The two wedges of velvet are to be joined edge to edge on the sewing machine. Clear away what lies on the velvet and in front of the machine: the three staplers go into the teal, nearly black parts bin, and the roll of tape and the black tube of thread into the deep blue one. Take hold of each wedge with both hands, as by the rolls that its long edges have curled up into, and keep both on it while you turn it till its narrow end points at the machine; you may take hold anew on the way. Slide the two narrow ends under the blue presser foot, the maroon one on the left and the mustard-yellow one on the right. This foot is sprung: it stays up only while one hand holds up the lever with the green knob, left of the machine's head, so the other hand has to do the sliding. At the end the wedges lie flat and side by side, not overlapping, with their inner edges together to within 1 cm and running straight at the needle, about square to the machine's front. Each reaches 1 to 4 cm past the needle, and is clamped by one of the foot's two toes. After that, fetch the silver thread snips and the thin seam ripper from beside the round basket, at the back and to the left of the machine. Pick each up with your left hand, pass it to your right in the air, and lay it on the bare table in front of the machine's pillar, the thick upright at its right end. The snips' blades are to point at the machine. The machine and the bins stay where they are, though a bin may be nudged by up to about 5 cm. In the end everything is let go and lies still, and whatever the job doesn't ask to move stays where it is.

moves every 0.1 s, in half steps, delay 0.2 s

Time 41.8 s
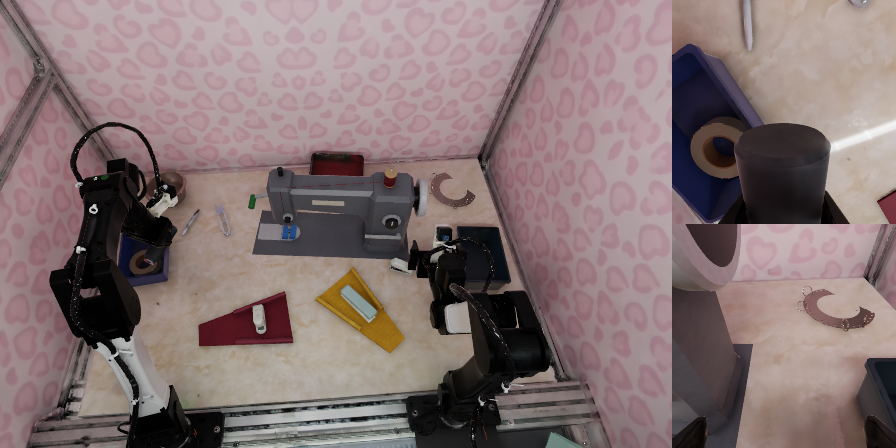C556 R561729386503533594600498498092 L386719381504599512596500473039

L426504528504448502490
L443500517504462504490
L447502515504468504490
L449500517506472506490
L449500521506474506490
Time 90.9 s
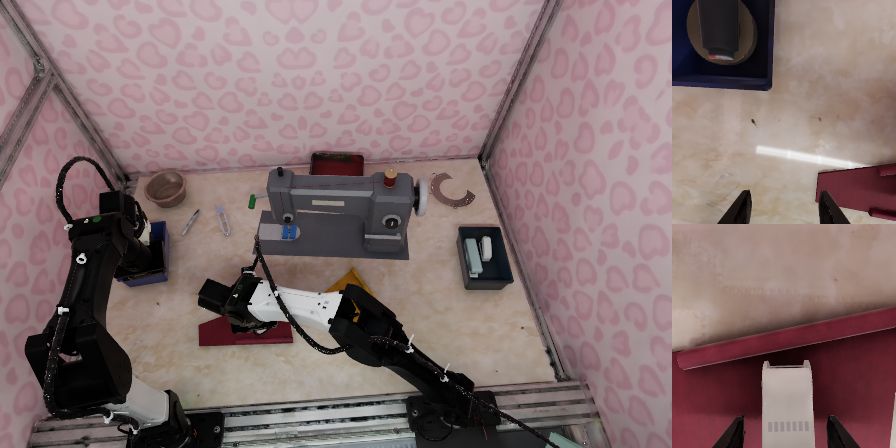C556 R450746340495596526598500519048 L393712355496598518597500525040

R498500496
hold
hold
R500500498500500498460
R500500498500500498460
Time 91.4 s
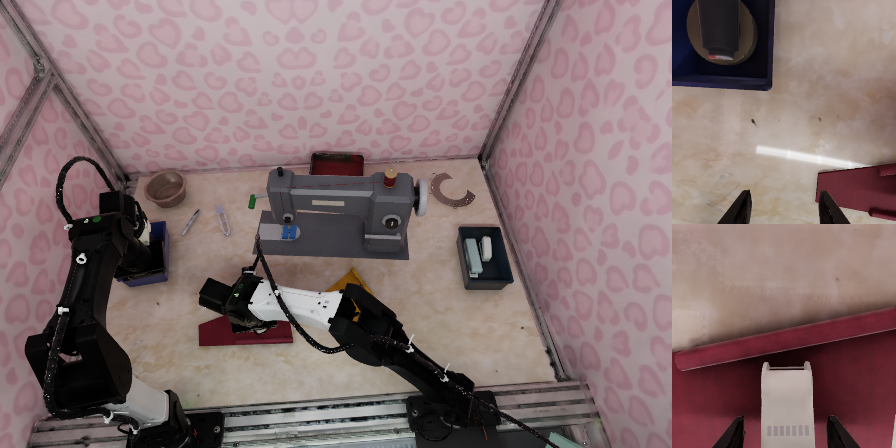C556 R450746340494597525598501520048 L393712355496598518597500525040

R500500500500500498470
R500498500500500500478
R500500502500500500478
R498500500500500500478
R496496502
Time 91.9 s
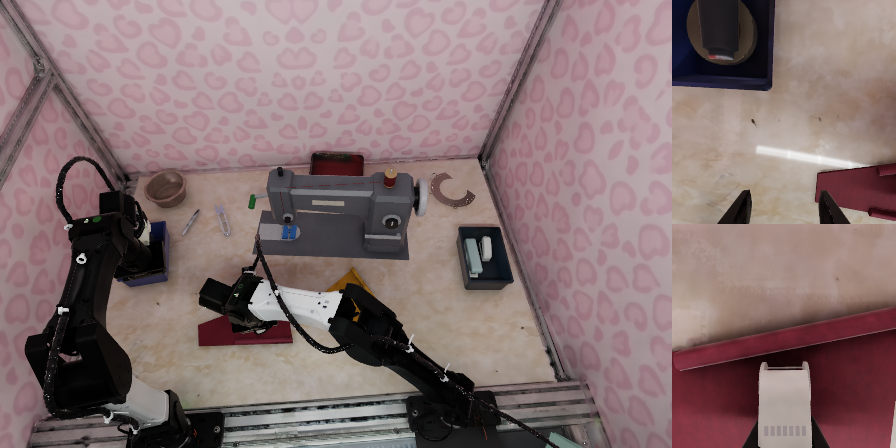C556 R450746340495597525598500520023 L393712355496598518597500525040

R494490502502500502490
R494476504504500506490
R492462506506500508490
R510418503507502512490
R526372497509504517490
R552362499507504516490
R568366502507506514490
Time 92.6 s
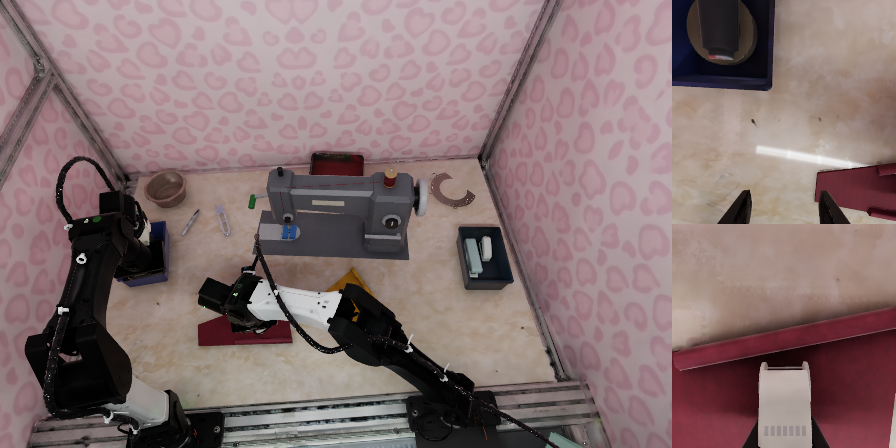C556 R451744340495597525598500520023 L393712355496598518597500525040

R576398504505506510490
R588436511504506504490
R593460515504506502490
R593464517504504504490
R585458521505502510490
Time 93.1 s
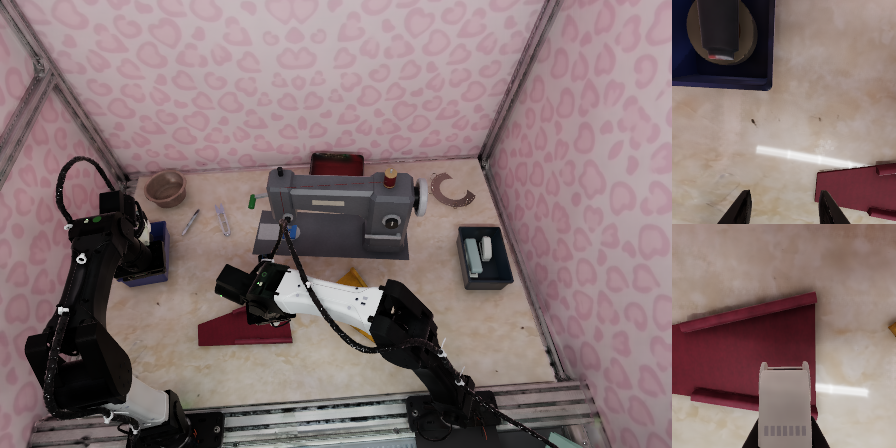C556 R466729339494596526599501517023 L393712355496598518597500525040

R579454522507502512490
R575458522507502512490
R575462520505502512490
R577468520505500510490
R579468518505500510490
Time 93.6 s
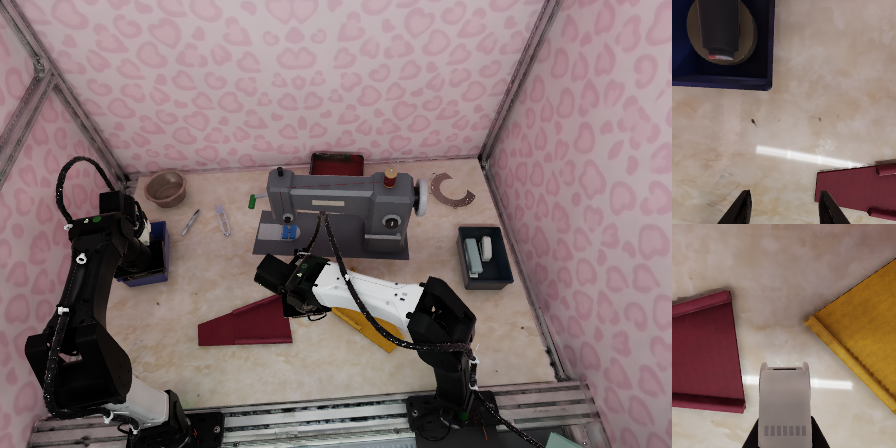C556 R485727342496597526599500514023 L393712355496598518597500525040

R579468518505500510490
R579470518505498510490
R579472516505498510490
R579474516508498508490
R579476516508498508490
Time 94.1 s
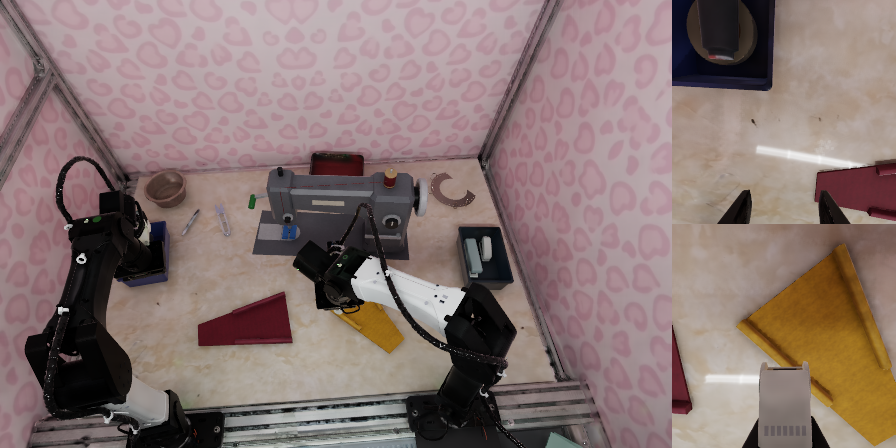C556 R503725346497597525599500511023 L393712355496598518597500525040

R577476516508498508490
R579476516506498506490
R581478514506496506490
R581480512506496506490
R584482509506496504490
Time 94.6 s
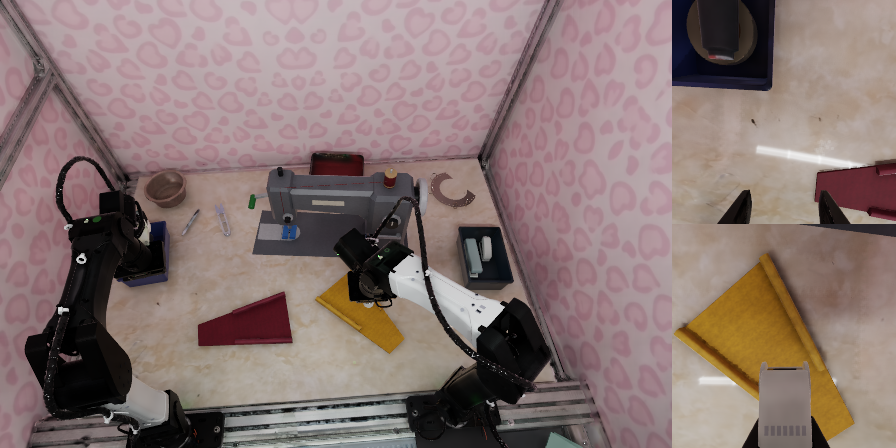C556 R520723350497597525600501507023 L393712355496598518597500525040

R582482508506494504490
R582484510506494502490
R582484510504494502490
R582486510504492502490
R578486510504492502490
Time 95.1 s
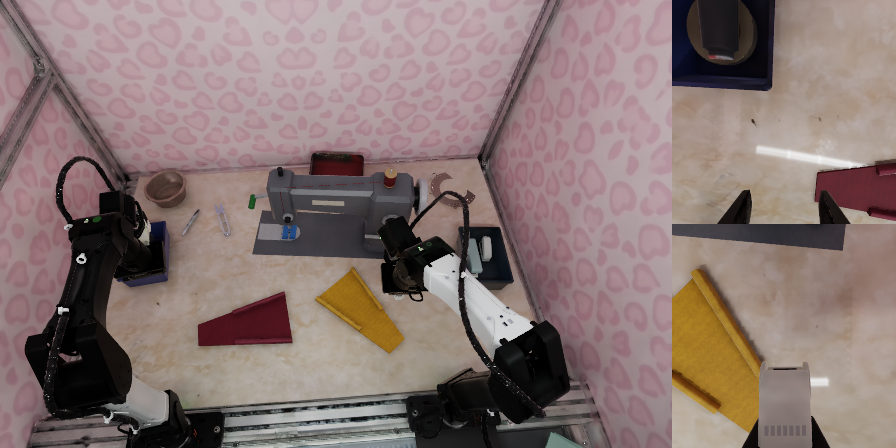C556 R539722353498597525600501504023 L393712355496598518597500525040

R577484512506492502490
R575484516506492502490
R575482520508492502490
R573480526508492502490
R570480534508490502490
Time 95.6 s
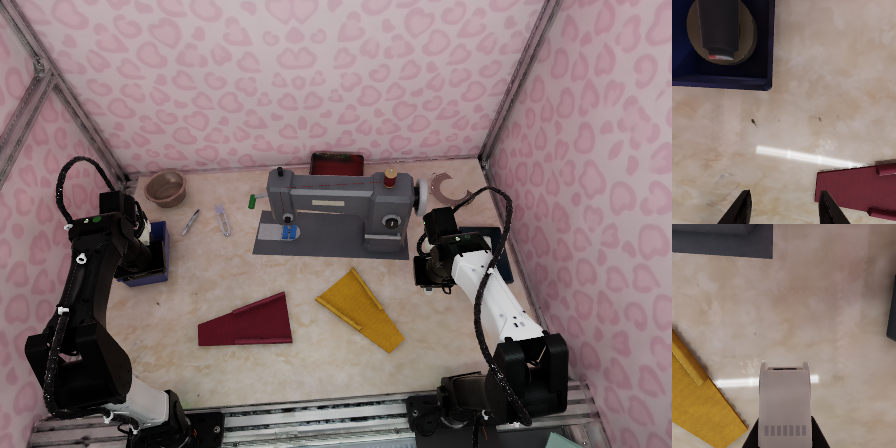C556 R557722356500597523600500501023 L393712355496598518597500525040

R570478540508490502490
R570480542508492500490
R570478542510492501490
R568478540510492501490
R572482540510494501490
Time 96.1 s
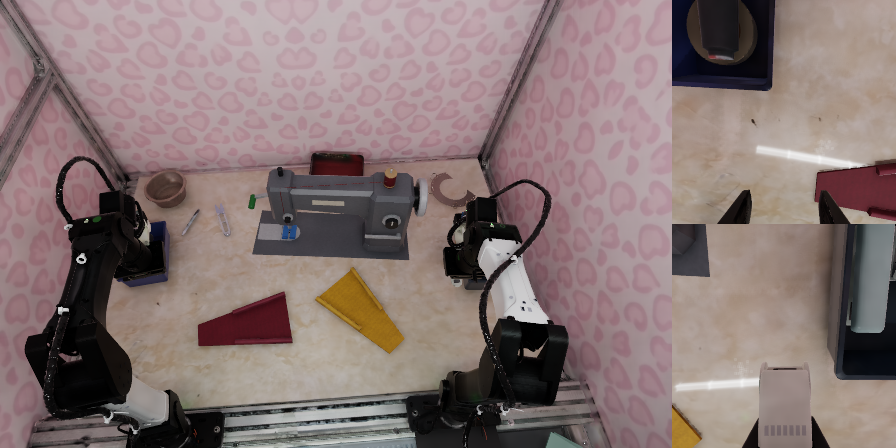C556 R574722362501598522600499500023 L393712355496598518597500525040

R574484542510494501490
R572486542508494500490
R568492538510494501490
R558496533510496501490
R549500527510496501490
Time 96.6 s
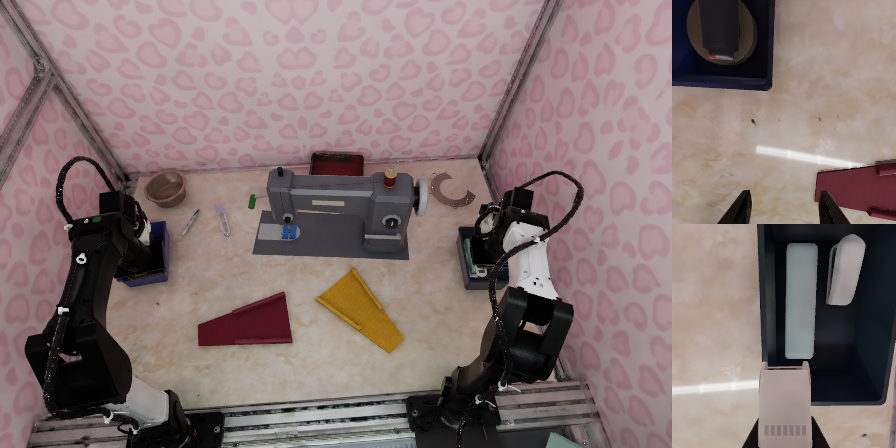C556 R590722369501598522600499500023 L393712355496598518597500525040

R541496528510496501490
R534492530512496499490
R523486525514496499490
R517486523514498499490
R515488521512498501490
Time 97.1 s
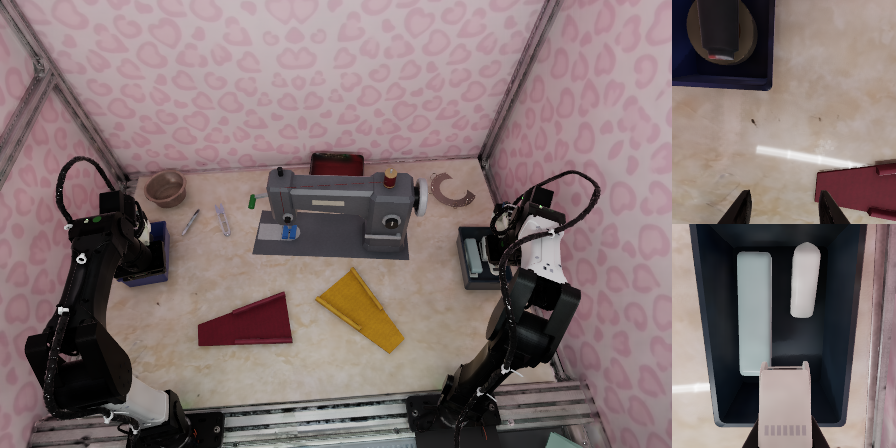C556 R599726371501598520600499500023 L393712355496598518597500525040

R517492521512500501490
R519494519512500501490
R515490519512500501490
R513490519512500501490
R513492519512498501490
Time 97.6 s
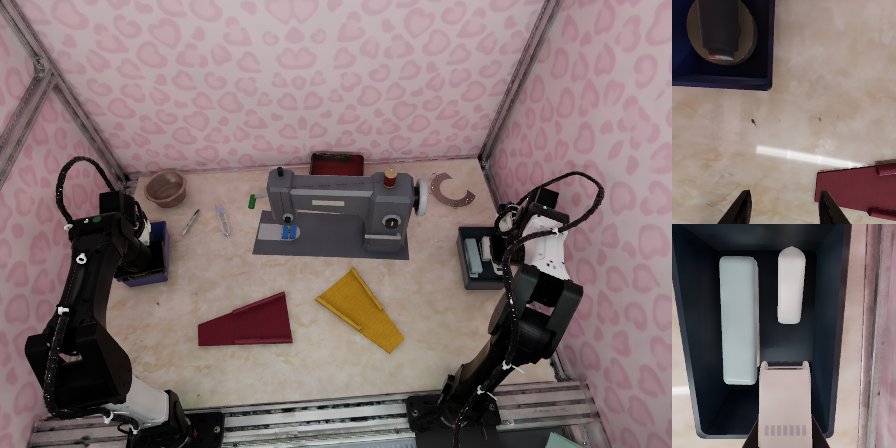C556 R601728371501598521600499500023 L393712355496598518597500525040

R511488519512498501490
R507484518512500499490
R503480518512500499490
R503480516512500499490
R503480516512500501490
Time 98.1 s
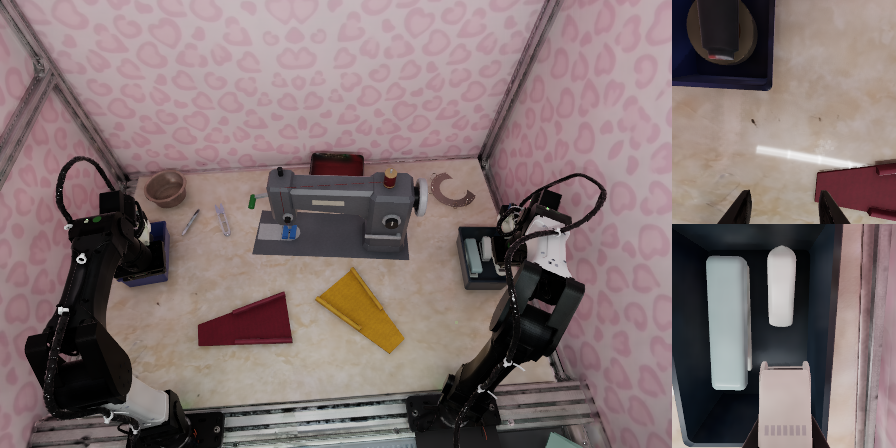C556 R603729372501598521600499500023 L393712355496598518597500525040

R501480516512500501490
R501480514510500501490
R501484510508500498490
R502486506506500498490
R502488502
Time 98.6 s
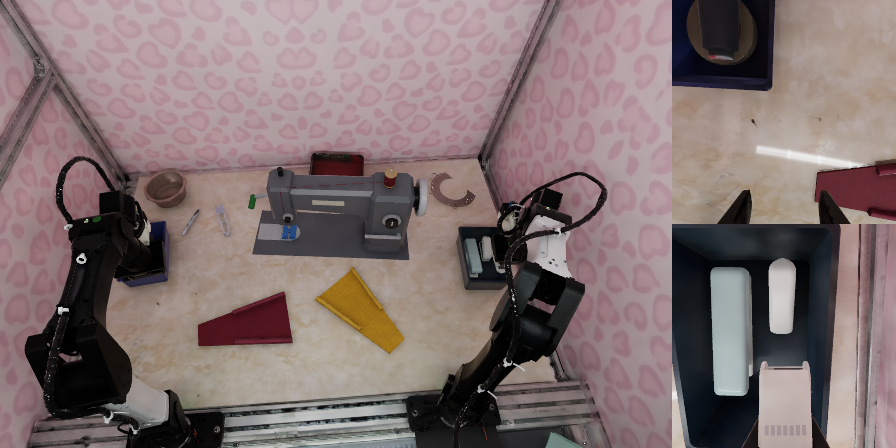C556 R603728374500597524600500500023 L393712355496598518597500525040

R500490500
R500490498
R500494498
hold
hold
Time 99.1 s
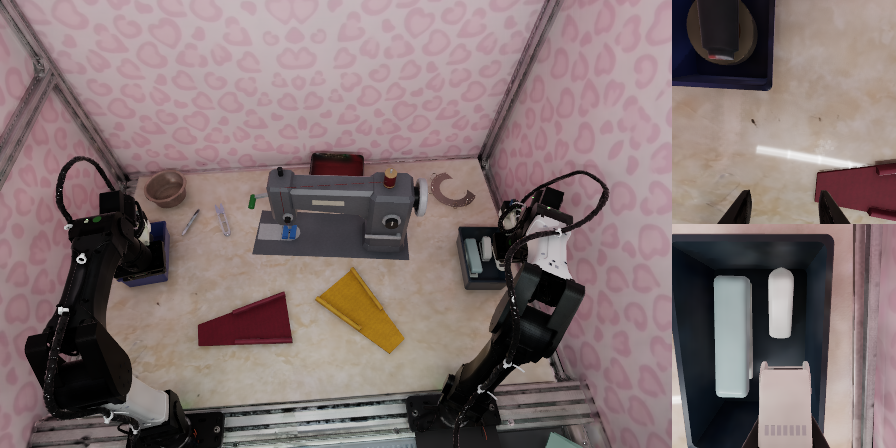C556 R603726374501597526600499500023 L393712355496598518597500525040

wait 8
R498508498
R498510500
R494524502
R492536502498502502490
R490554501
R492564506
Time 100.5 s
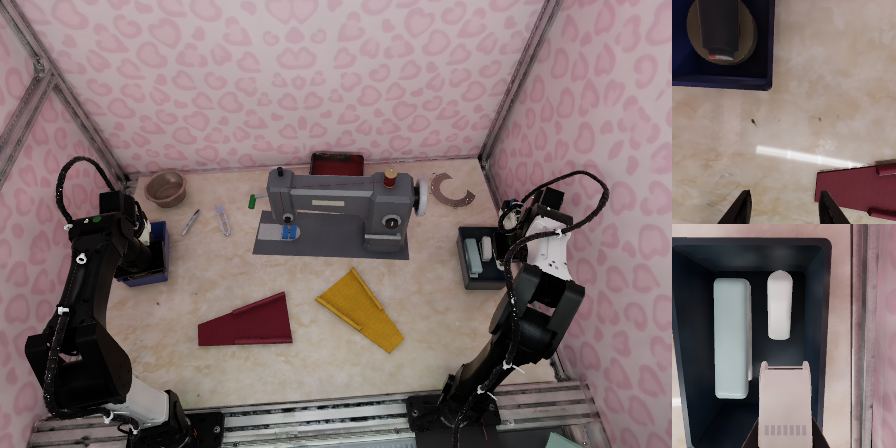C556 R603728374501597526600499500023 L393712355496598518597500525040

R494554508
R495554510
R495552510
R494554506
R494550504
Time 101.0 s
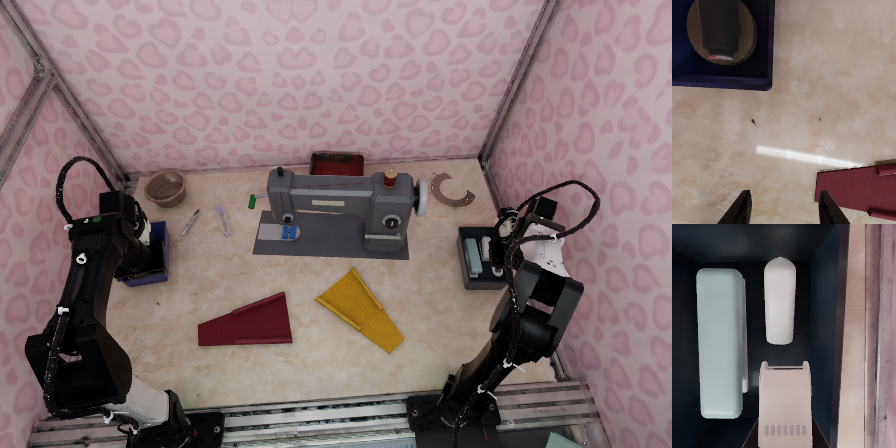C556 R603735374501596527600499499023 L393712355496598518597500525040

R494544504
R494540506
R494540502
R492542502
R492536500
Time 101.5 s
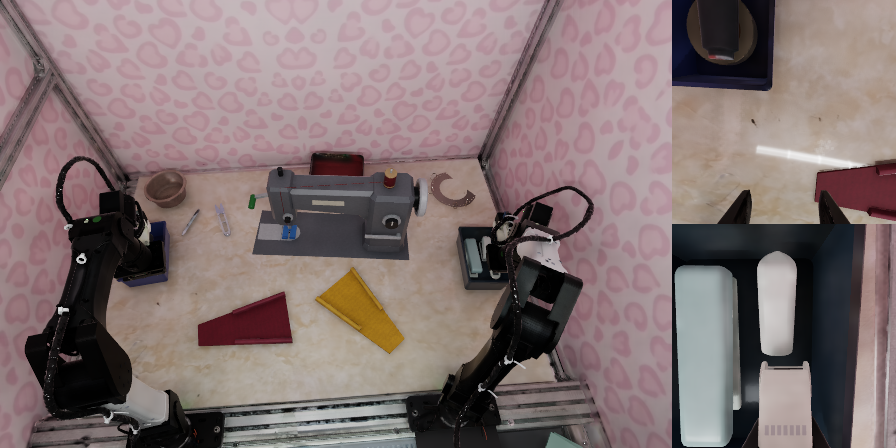C556 R603740375502596528600499499023 L393712355496598518597500525040

R492534500
R490534499
R490532497
R490530495494500502490
R490526497494500502490
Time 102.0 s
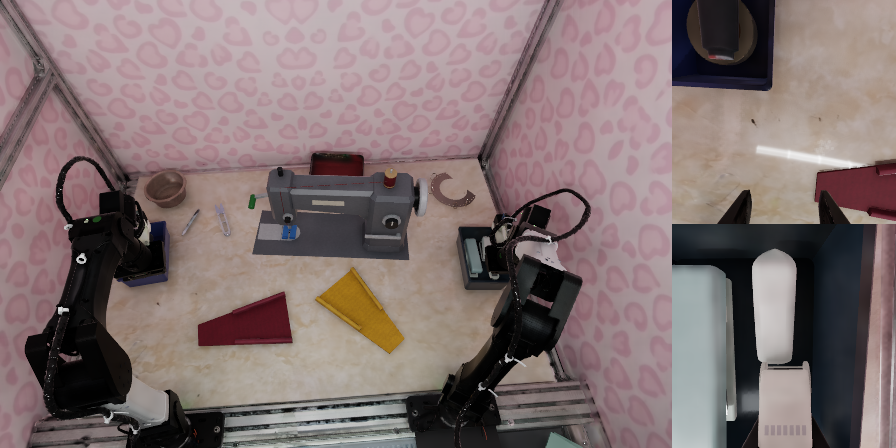C556 R603742375502596528600498499023 L393712355496598518597500525040

R490524497494500502490
R490524497494500502514
R490524495494500504509
R490522495494500502508
R494514496
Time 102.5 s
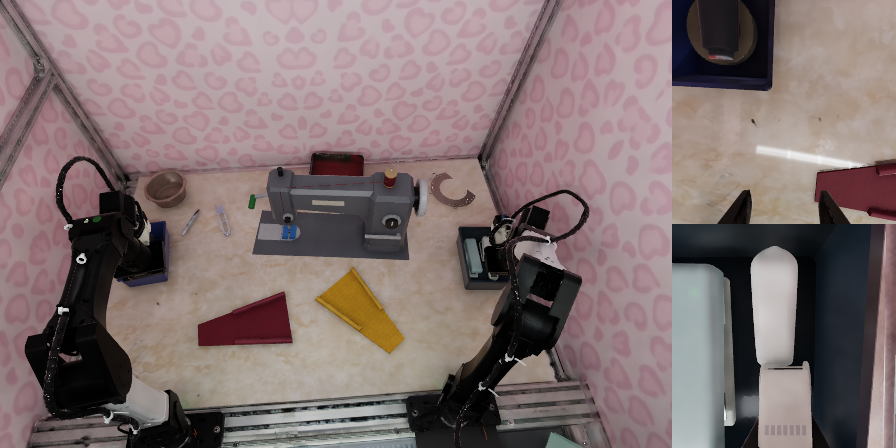C556 R603744375502596528600499499033 L393712355496598518597500525040

R496506498
R498502498
hold
hold
hold
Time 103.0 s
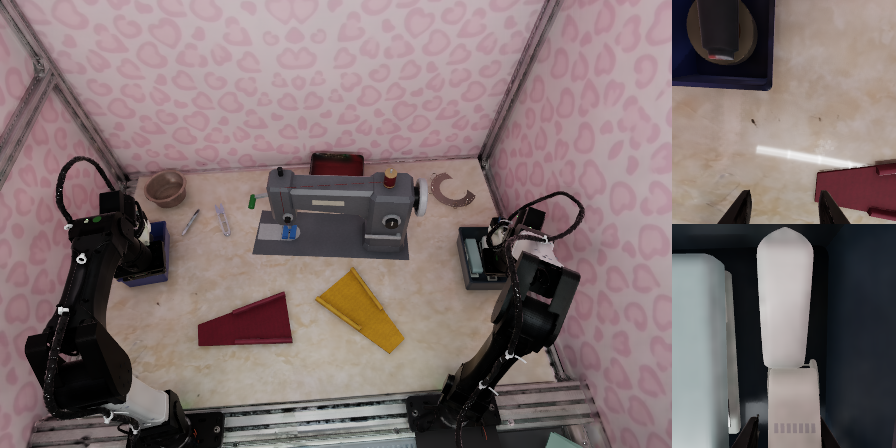C556 R602746375501597526600499499032 L393712355496598518597500525040

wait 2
R500496500 L504502498500498498500
R502490502 L508504496500494496500
R502476504 L519510489498486494500
R504460506 L529516482496478492500
R504432508 L544524472497466488500
R505410510 L550522467499458484500
R496398498504498500500 L556520463501448482500
R485388487504496500500 L560518465503444480500
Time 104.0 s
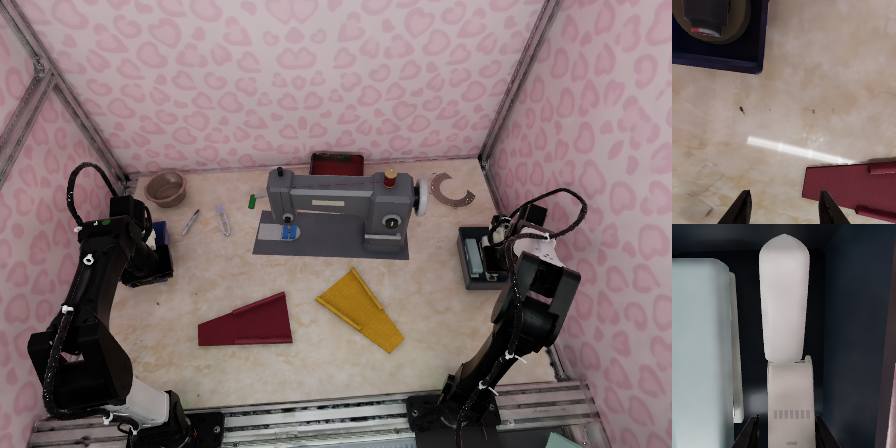C556 R602741375501597524600500499032 L398717351498599513593497536040

R462398470504486502500 L564522465501442480500
R442410463504478504500 L564524465501440480500
R424438456502470506500 L560522469501442480500
R414462451502464508500 L554520471501444480500
R416480451500464508500 L543514478501450482500
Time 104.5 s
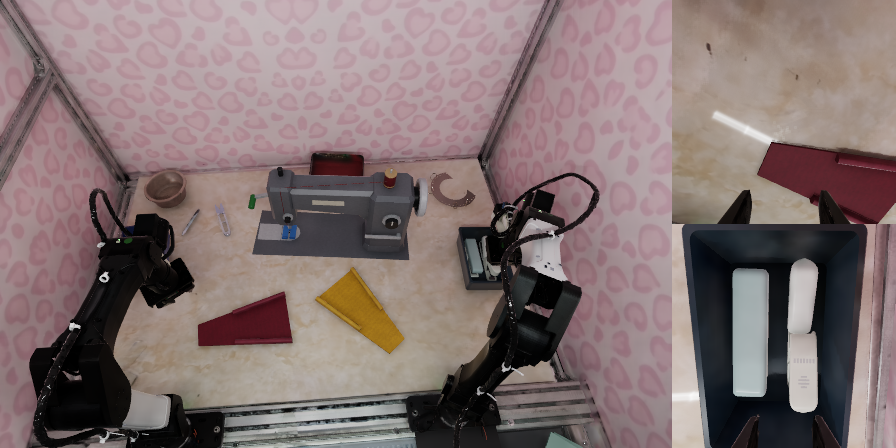C556 R596726372499597525600500506032 L410722343504599511577490563040

R416488451501464510500 L541514478501454484500
R418486458504462508500 L543516478499456484500
R416486457506462508500 L545518474499458484500
R412486459506460508500 L543518474499458484495
R412488457507460510500 L543518474499458484495
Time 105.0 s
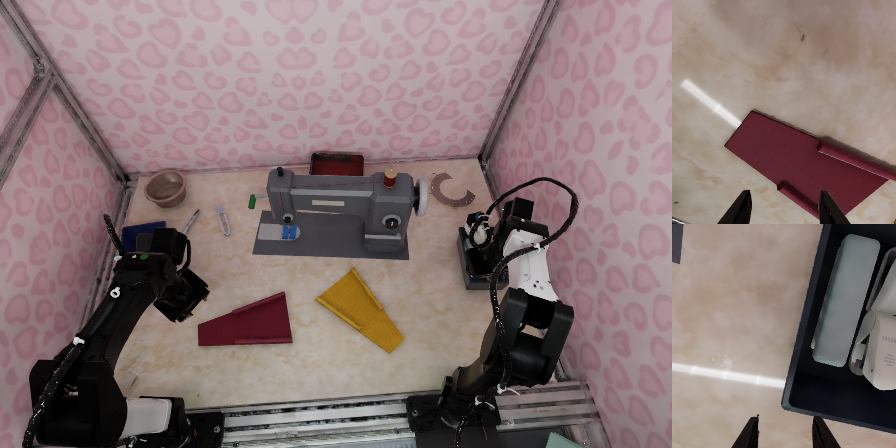C556 R580726363489597521596505527032 L419726339509599511558486580040

R414490457505462510500 L543516476499456484500
R414490457505462510500 L543518476499456484500
R414490459505462510500 L543520476499456484500
R414490457505462512500 L541520476497456484500
R412490457505462512500 L541520476497456484500
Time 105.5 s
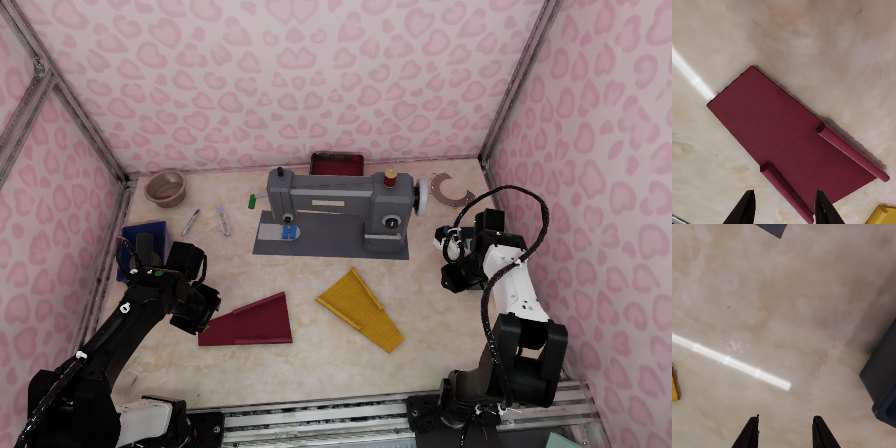C556 R563727355480596518586508550032 L427730334514598513537482591035

R412490459505462512500 L539520478497456484500
R412492459505464512500 L539522478497458486500
R412492467503464512500 L535520480497462486500
R411492475503464512500 L531518482499464486500
R415490485505468512500 L525516485499466488500
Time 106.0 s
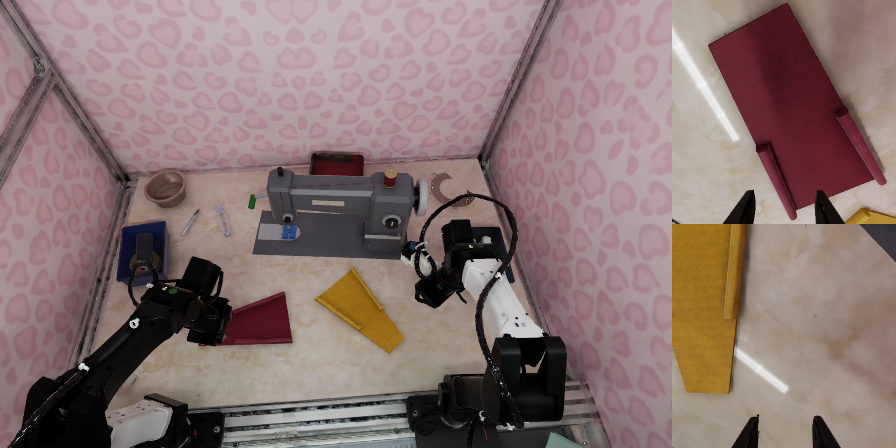C556 R546729347472595512571512570032 L435735329518597514516483597035

R414494497505468514500 L521512489499472490500
R411498507503468514500 L516510493498478492500
R411498513501470514500 L510508493498484494500
R407490525505468514500 L506506492498488496500
R404480537509468517500 L502504494498492498500
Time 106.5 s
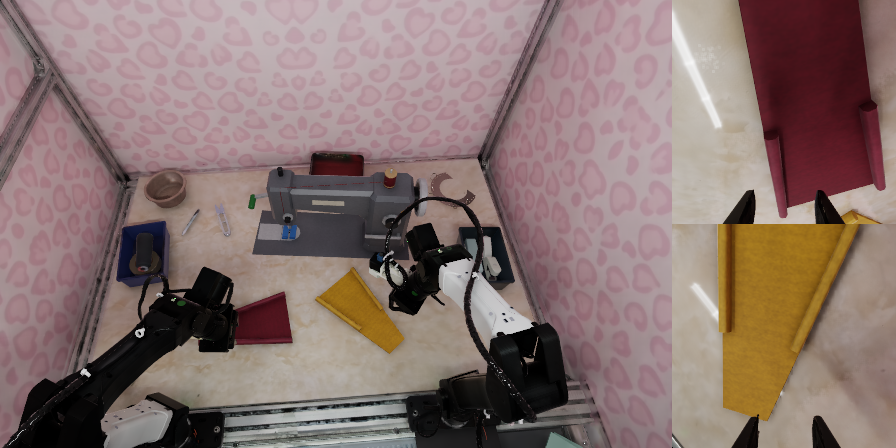C556 R530731344467594502551516584032 L439737327520597517501483599035

R402480539507468516500 L500502494
R402484537507466516500 L500504492
R402486535505464516500 L500504492
R404486531505462516500 L498502494
R404484531505462516500 L498502496
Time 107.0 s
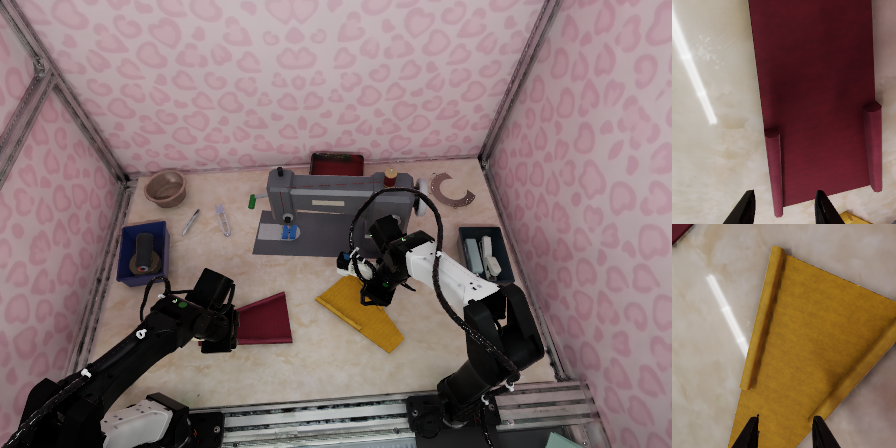C556 R512732349462593496532517593032 L439737327521596517497483599035

R404484529505462516500
R407484525503462516500
R407486521501460516500
R407488519501460516500
R411490515499460514500
